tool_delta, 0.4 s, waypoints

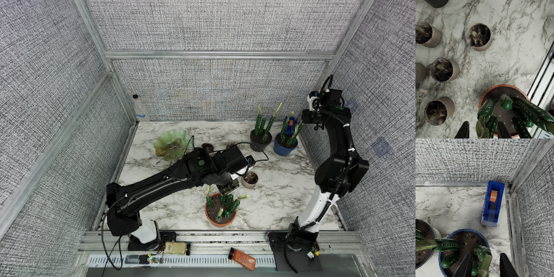R 507 608 650, 8 72 69, 100 -7 -4, 28. L 85 594 292, 37 88 31, 44 13 -89, 28. Camera 876, 0 77 64, 100 -1 0

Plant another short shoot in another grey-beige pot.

R498501502499499500501 L500500501500500500501
